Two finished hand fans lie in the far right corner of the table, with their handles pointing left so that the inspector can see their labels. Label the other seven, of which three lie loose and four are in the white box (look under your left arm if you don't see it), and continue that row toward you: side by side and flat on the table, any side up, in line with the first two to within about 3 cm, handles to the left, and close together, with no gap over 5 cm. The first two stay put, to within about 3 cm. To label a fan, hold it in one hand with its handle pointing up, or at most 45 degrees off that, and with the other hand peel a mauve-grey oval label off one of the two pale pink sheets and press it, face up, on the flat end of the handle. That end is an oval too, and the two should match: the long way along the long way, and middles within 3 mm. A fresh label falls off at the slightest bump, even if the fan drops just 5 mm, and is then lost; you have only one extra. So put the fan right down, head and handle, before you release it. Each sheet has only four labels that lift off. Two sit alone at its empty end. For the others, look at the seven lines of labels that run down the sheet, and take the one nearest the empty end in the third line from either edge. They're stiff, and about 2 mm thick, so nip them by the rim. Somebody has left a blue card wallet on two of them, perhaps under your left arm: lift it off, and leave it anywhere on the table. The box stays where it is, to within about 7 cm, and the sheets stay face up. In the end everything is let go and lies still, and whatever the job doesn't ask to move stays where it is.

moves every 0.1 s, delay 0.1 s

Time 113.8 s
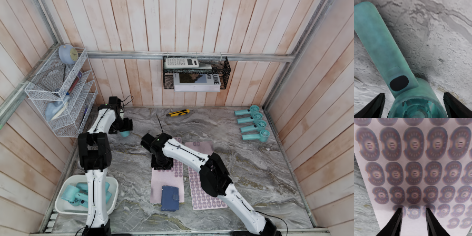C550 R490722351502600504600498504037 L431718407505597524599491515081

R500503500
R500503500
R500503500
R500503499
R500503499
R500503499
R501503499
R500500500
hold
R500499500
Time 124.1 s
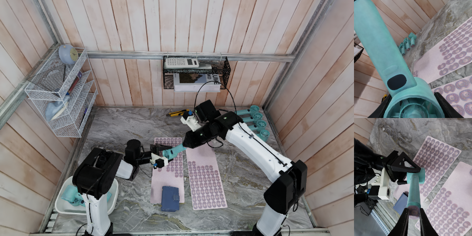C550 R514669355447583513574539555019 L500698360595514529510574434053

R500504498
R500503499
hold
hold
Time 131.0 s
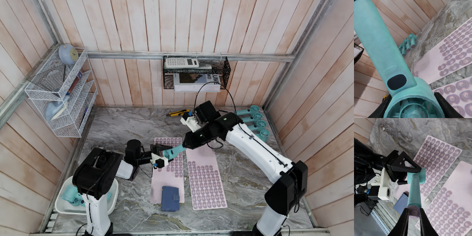C550 R514670354446583513574539555019 L501698360595513529510575434053

R499504500
R499503501
R499503500
R499503500
R499503500
R499503501
R500503501
R500503501
R500503501
R500503501
R500503501
R500502501
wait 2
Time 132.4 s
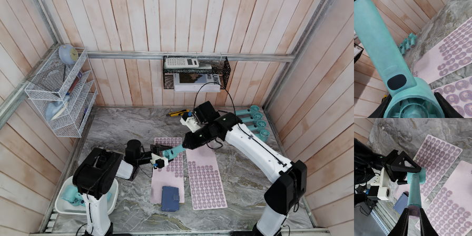C550 R513670354447584513574539555019 L501698360595514529509574434053

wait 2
R500501500499500500500
R500502500
R500502500
L500498501
L500497501
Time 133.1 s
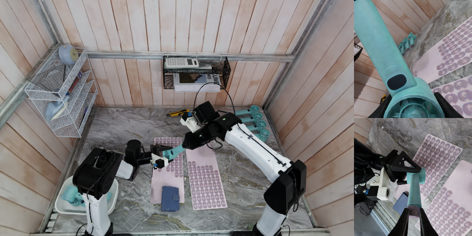C550 R513671354447584512574539555019 L500698360595514529509574433053

L500497501
L500497501
L500497501
L500498501
L500498501
L500498501
L501498501
L501498501
L501498501
L500498501
L500498501
L500498501
L501498501
L501498501
L500498501
L500498501
L500498501
L501498501
L500498501
L500498501
L500498501
L501498501
R500501499499500499524
R500501499499500499524
R501500499500500499515
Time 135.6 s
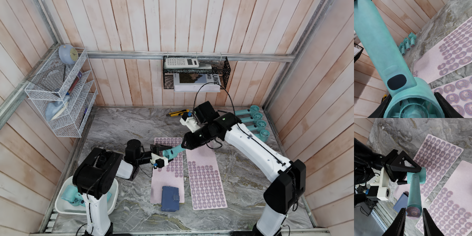C550 R513672355447584512574539555035 L501697361595513529510575435053

R501495499 L499504497
R503488499503500501500 L498507496496499501490
R505485498503501502500 L498507496496499501490
R509479498505501503500 L498507497496499501490
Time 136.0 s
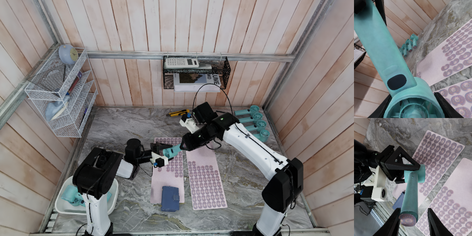C550 R513673354448585510574539554043 L501696361595512529510576436053

R512473497506502504500 L499506497497499501490
R513470496507502504500 L499505498497499501490
R513471496507502504500 L499504499
R516477498507502505507 L502502501497497499490
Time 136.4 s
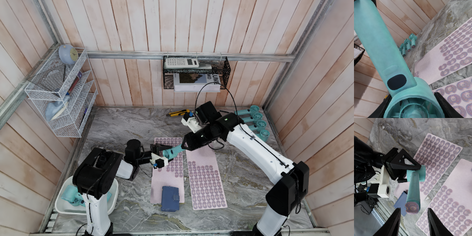C550 R515669353446583513574539555043 L501698360595513529509575435053

R519483499507502506507 L506499503496495497490
R523488502509502509500 L513497505493491494490
R523487505512501512500 L520496506492488492490
R523487507514500514500 L524497509489484490490
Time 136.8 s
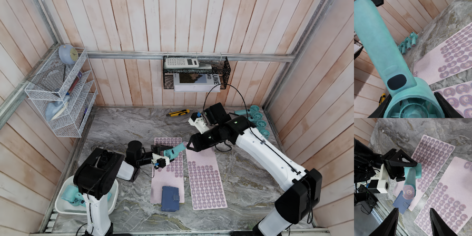C550 R522668352444581517575540553049 L503698360594513532514571431053

R521485509516499516500 L524497512487481489490
R519485510518498516500 L523495515487478487490
R518485510518498516500 L521493517487476486490
R517485511519498517500 L521492518487476486490
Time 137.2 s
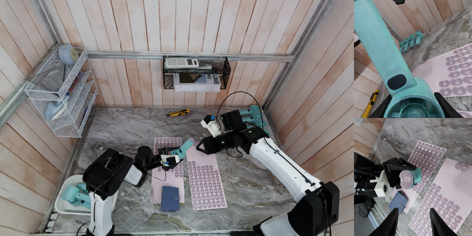C550 R531671353437573525572544553049 L512698360590511543529558424053

R517485511519498517500 L520491519487475486490
R515486512519497517500 L520488521488475485490
R513486513519497516500 L521486523489475485490
R509487515520497516500 L520487523488475485490
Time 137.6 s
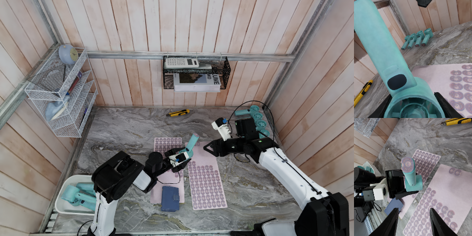C550 R539673355429562533568548556049 L521698361581510557549542423053

R507489515520497516500 L519490522487475486490
R499492518520497515500 L516494520488477487490
R494493522520498515500 L513497518489479489490
R488494524518498513500 L507500516492482492490
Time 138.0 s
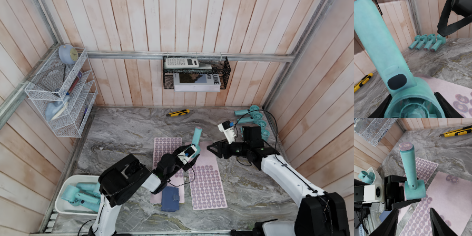C550 R542677358422549539562550561049 L529695365570510570566526430053

R488497523515499511500 L504499514494486494490
R489494520513499509500 L502498512497489495490
R490491517513500508500 L502497510499492496490
R491490514511499507500 L502495508501495497490
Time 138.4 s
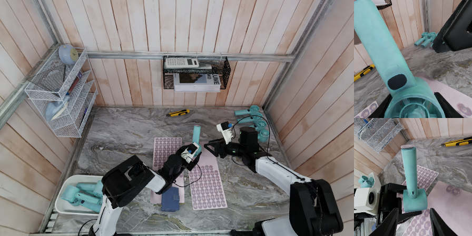C550 R540682364418539543558550564049 L530696367562513577575517436053

R491492511510499506500 L503495506502497497490
R492493509508499505500 L504493506503498498490
R492495507507499505500 L504493505503498498490
R492495506507499504500 L504493504503498498490
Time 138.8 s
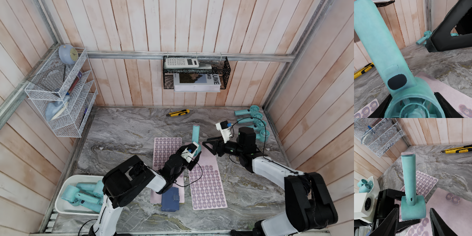C550 R538682368417533545556549567049 L530697368560514579577516438053

R493496505506499504500 L502494502503499498490
R494494504505499503500 L501495501502499498490
R496493503505499502500 L500495501
R497492501505499502500 L500495501
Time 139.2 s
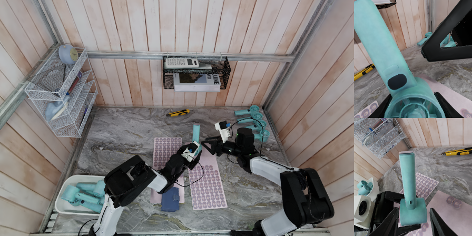C550 R537683369417530546555549568049 L530696368559512580578516440053

R497493501504499502500 L501496500
R497494500504499502500 L501497500
R497494500503499501500
R497496500
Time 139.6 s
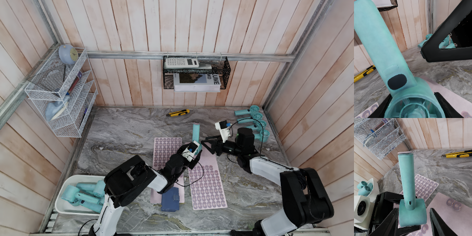C550 R537682369416529547555548569049 L530695369559511580578516440053

R498497500
R499497500
hold
hold
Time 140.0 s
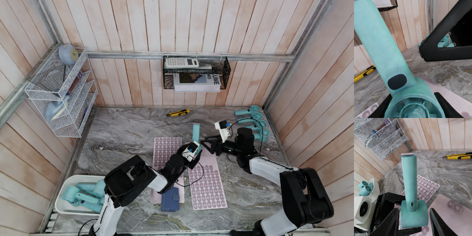C550 R536682369416528546554547570049 L530695369559511580578516440053

hold
R491501504501498501500
R484503507501497501500
R485504507501497501500
R486500510
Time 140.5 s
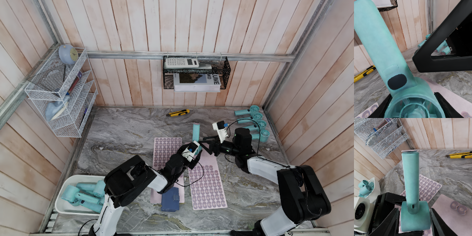C550 R533684369415528544552548571049 L530695369559511580578516440053

R488494511503499501500
R488493512504499501500
R490495511503499501500
R493497511
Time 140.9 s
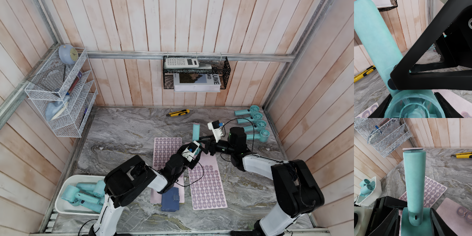C550 R529685370413527541549548573049 L530695369559511580578516440053

R493497511
R494496509
R494496509
R494497510502501500500
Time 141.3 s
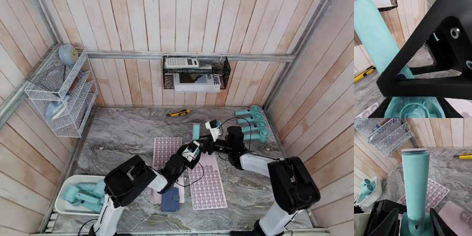C550 R526685371412526539547548574049 L530695369559511580578516440053

R496497511
R498497510
R500497509
R500497508
